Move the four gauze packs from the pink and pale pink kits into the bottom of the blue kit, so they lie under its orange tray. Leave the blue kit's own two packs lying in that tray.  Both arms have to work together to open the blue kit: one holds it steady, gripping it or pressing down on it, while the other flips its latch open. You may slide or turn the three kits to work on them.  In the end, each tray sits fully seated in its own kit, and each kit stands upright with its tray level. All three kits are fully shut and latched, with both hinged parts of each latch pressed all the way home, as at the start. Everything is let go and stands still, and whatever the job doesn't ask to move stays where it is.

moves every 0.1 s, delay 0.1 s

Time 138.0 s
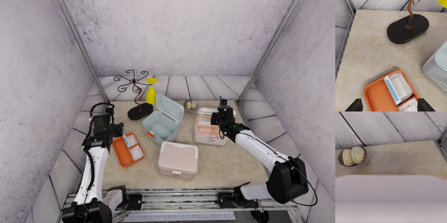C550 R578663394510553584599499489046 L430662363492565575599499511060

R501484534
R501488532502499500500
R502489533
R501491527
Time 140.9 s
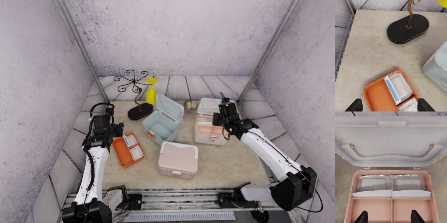C550 R575658380508565576599500490050 L430662363492565575599499511060

R502504495
R502503496
R502501497
hold
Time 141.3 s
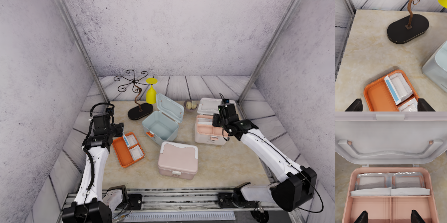C550 R576659379509565575599500488050 L430662363492565575599499511060

hold
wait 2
R497501501498495498500
R494502501497490496500
R491505503496484493500
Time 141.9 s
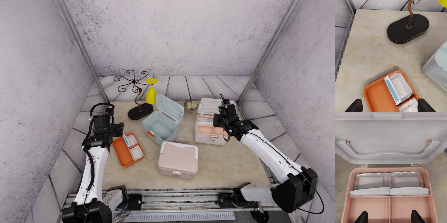C550 R576659378509565575599498490050 L430662363492565575599499511060

R489507505494478492500
R489510506493475490500
R489512508493473489500
R488513509492472489500
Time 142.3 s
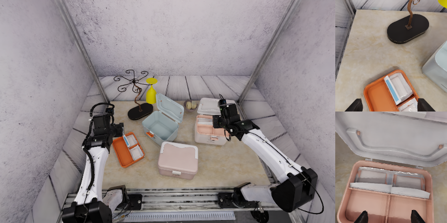C550 R574661379501568573599489508050 L430662363492565575599499511060

R487512509492472489500
R487510509492472490500
R487508509493472490500
R488508508493472490500
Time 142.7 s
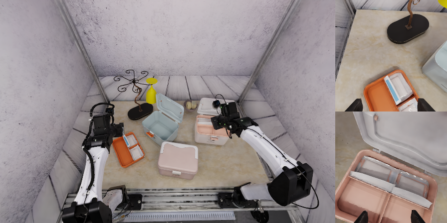C550 R572665381493575566591478535050 L430662363492565575599499511060

R488509508493472490500
R489510507492472490500
R489511507492472490500
R490511506492472490500
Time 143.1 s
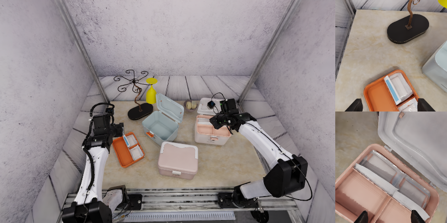C550 R571668383488579560579472554050 L430662363492565575599499511060

R490512505491472491500
R490512505491472491500
R490512504491472491500
R490513503491472491500
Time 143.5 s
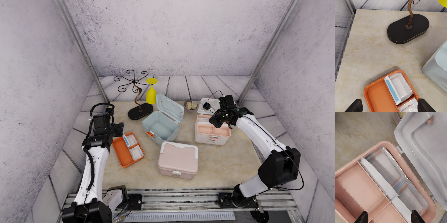C550 R569671385484585550558467574050 L430662363492565575599499511060

R491513502490472491500
R491513502490472491500
R492514502489472491500
R492514501489474492500
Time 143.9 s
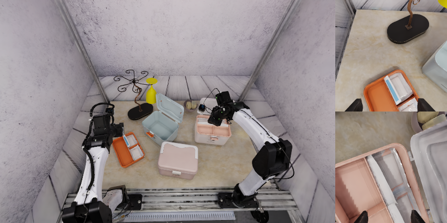C550 R567673387484590542538467586050 L430662363492565575599499511060

R492514501490476494500
R493513499491480495500
R492511499492484497500
R492509501493487499500
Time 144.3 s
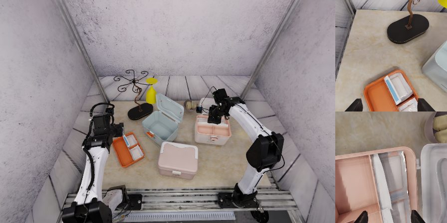C550 R566675389486593534519469593050 L430662363492565575599499511060

R492508504494490500500
R493508502495492501500
R494508499495494502500
R494507497495495502500
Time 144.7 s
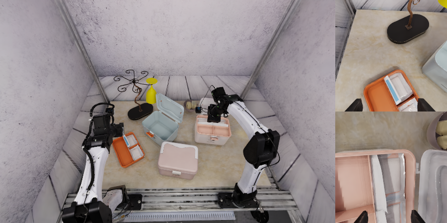C550 R566675391486594532513470594050 L430662363492565575599499511060

R494507497495496503500
R494506498496497503500
R494507499496497503500
R495506499496497503500
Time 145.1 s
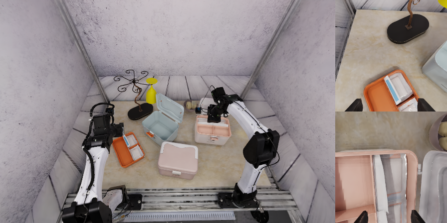C550 R565676390485594530512471595050 L430662363492565575599499511060

R496504499497498502500
R498501498
hold
hold
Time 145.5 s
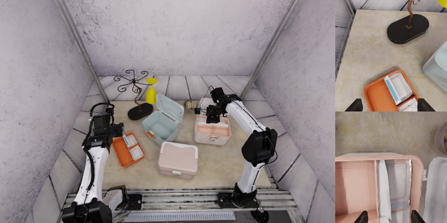C550 R564677390483595527510474596050 L430662363492565575599499511060

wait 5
R500501504502500500500
R499503507503500501500
R500514509503500501500
R500525510503500500500
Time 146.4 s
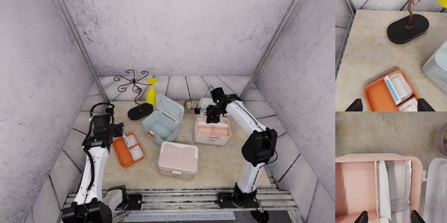C550 R564677391482594529510473596050 L430662363492565575599499511060

R502533507502500500496
R502533507
R502527507502500500500
R502522507
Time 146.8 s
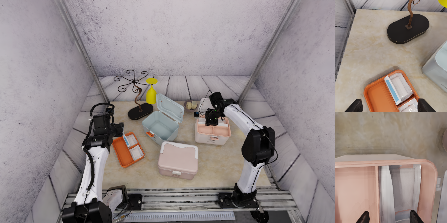C550 R564687391483595527510474596047 L430662363492565575599499511060

R501518504501500500500
R502519501
R502516500
R502513500
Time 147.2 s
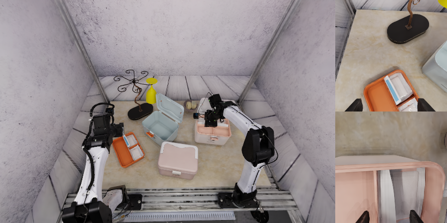C550 R564690391483594528509473596047 L430662363492565575599499511060

R502509500499500500495
R502507500499500500495
R501506496499500500494
R501505492499500500494
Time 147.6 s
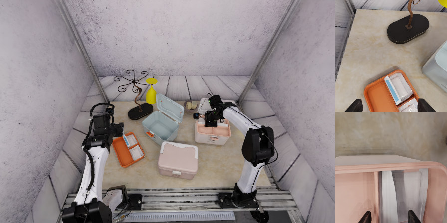C550 R564691391483594528509473596041 L430662363492565575599499511060

R500503490499500500494
R499498490500500500494
R499491494502500501494
R500489495502500501494
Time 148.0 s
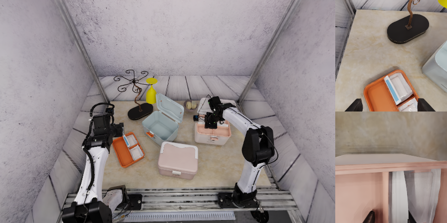C550 R565693389483595526509476597032 L430662363492565575599499511060

R500489496502501501494
R499490496502500501494
R499491496502500501494
R500491496502501501494
